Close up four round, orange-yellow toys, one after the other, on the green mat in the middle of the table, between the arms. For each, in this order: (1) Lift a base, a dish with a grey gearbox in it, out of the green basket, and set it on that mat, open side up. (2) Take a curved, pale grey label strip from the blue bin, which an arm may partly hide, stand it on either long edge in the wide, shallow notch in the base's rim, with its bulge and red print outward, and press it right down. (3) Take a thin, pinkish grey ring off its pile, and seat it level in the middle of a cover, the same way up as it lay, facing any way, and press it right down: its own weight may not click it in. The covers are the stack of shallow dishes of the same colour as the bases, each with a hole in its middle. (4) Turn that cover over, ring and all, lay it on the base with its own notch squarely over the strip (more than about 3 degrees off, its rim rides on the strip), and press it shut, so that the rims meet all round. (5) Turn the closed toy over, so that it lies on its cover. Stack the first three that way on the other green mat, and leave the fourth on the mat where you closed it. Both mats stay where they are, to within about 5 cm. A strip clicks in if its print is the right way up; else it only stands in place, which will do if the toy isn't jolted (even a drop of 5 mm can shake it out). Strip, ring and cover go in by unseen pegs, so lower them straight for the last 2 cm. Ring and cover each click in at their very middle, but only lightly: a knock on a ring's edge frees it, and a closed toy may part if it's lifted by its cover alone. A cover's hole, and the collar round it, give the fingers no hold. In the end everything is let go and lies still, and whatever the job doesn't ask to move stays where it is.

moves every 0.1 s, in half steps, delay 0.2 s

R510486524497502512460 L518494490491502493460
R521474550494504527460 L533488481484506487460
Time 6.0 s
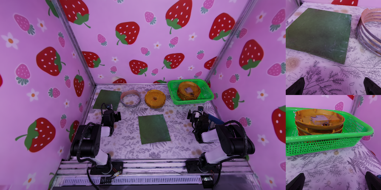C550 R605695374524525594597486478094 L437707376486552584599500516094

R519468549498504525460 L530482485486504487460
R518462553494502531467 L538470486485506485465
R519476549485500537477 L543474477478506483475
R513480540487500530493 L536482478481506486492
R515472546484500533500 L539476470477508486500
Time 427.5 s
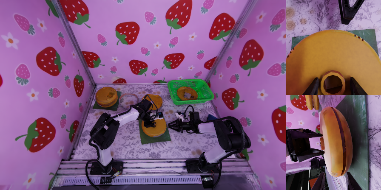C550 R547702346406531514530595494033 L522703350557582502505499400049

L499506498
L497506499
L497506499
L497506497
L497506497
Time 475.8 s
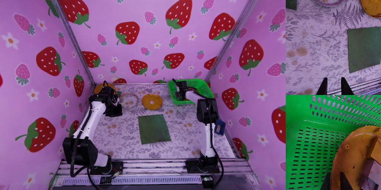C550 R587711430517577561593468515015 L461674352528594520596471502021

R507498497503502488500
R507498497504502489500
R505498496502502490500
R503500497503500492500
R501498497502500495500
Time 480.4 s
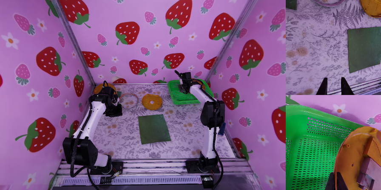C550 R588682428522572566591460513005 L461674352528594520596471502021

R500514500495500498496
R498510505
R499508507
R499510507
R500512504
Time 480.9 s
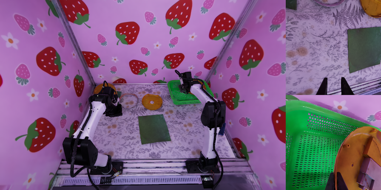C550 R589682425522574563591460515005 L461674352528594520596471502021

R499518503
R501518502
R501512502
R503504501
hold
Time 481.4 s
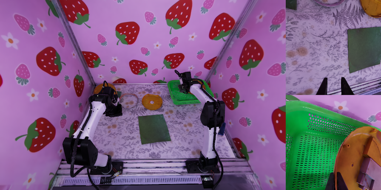C550 R588683426522574563591460515005 L461674352528594520596471502021

R503496501
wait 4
R478488483499496494496
R453478468499490487496
R441472458497486484496
R432464444497482482496
R442450436497484482496
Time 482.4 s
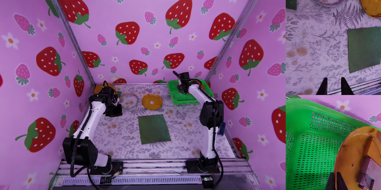C550 R584684425524574563589457517005 L461674352528594520596471502021

R454446435499486483496
R457452429497488484496
R455464426496490485496
R456474423494490485496
R454484419494492487496
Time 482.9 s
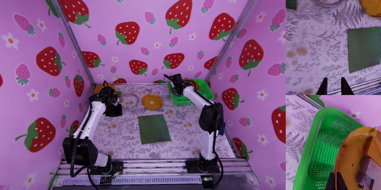C550 R569678416522572565582449528005 L461674352528594520596471502021

R455488417493494490496
R458488418494496492496
R460492417495500493496
R462498416496502495496
R465502415495502498496
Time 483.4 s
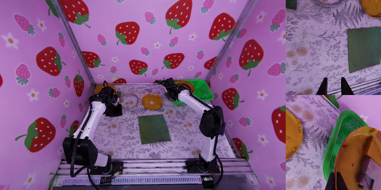C550 R556677404521573565575445537005 L461674352528594520596471502021

R465506415495502498496
R466508417497502497496
R466508417497500497496
R486504438
R489504439498502496496
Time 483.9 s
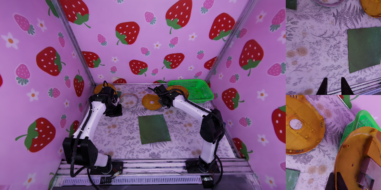C550 R543679390519574565572445542005 L461674352528594520596471502021

R486506436501502497496
R479512426500500496496
R485506439
R482506443501498497496
R485508441503498497496
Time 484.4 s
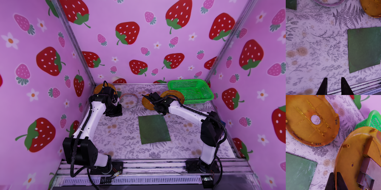C550 R533683379516575565570445546005 L461674352528594520596471502021

R480514433503496497496
R484506448
R480506450505498502496
R479508450506498504496
R474516439505498502496
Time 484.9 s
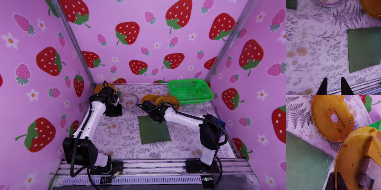C550 R524687368512575565566445551005 L461674352528594520596471502021

R482508453
R480512454506500504496
R482522453505502507496
R478534444504502505496
R468538435502502510496
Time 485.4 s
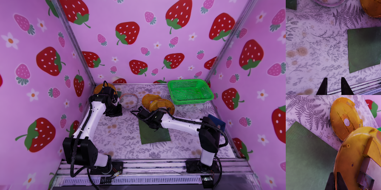C550 R516690358505574567566447553005 L461674352528594520596471502021

R463542435501504513496
R469552439500508511496
R475562441498510510496
R482562447497510508496
R493554457499510507496
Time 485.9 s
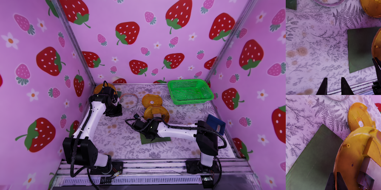C550 R505695346495573568569454555005 L461674352528594520596471502021

R503552471499508503496
R511552480500508500496
R517544488500506496496
R520544491499506494496
R521540493501504493496
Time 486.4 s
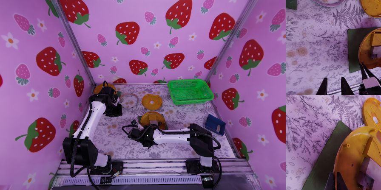C550 R499703338491574567574460554005 L461674352528594520596471502021

R524540494501504491496
R525538493501502491496
R525534492501502491496
R524530490501502491496
R521526489501502491496
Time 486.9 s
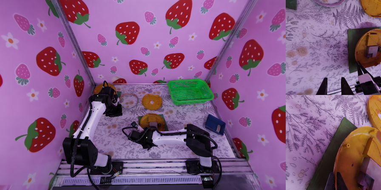C550 R498707338490574567575461554005 L461674352528594520596471502021

R523528488500502489496
R526528489500504489496
R528528488500504489496
R529526492502504488496
R530524494501504487496
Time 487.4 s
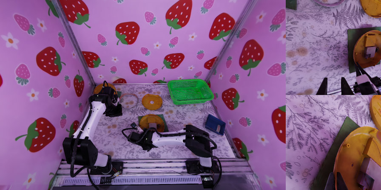C550 R497708336489573567575462554005 L461674352528594520596471502021

R529522496501504487518
R530522498501504487518
R530520498501502487514
R528522494497502488500
R523522492496500491500
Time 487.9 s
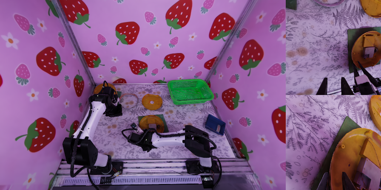C550 R498708336489572568575461553021 L461674352528594520596471502021

R517516495497500493500
R509510496
R504504498
hold
hold
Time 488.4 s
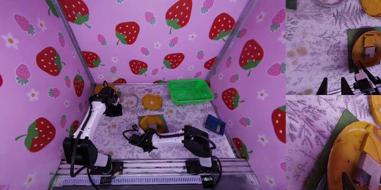C550 R501711336493573568574458553021 L461674352528594520596471502021

hold
R501488487
R500474476
R510454467494502502518
R516434467491502508518
R539402474482508519510
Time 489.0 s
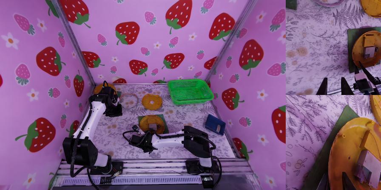C550 R502712334495574567573457553022 L461674352528594520596471502021

R558382477472512527500
R576400480467514525500
R587428484466514517500
R589456484465512511500
R559478481474506505500
